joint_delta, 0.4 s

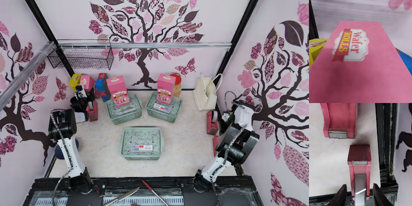R joints -35 101 84 -76 2 -24, 250 -487 128, -7 1 -100, -19 -98 0, 41. L joints 14 130 72 62 14 -2, 596 419 174, 100 1 7, 1 -100 1, 61. Camera -128 -59 891, 64 -1 -77, -1 -100 0

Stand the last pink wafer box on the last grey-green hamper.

R500500500500500500501 L519431380670515466459
